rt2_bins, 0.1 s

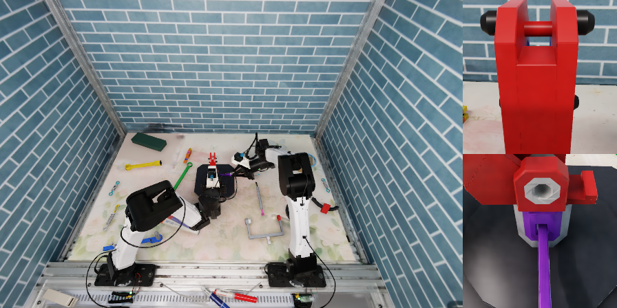R 421 -83 53, -7 87 -48, 100 8 0, 12. L 374 7 129, 100 5 1, 5 -100 1, 22. Camera -151 -63 861, 65 -1 -76, 0 -100 1

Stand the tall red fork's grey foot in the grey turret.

0 128 130 128 128 128 128 255 128 128 128 128 128 128 228
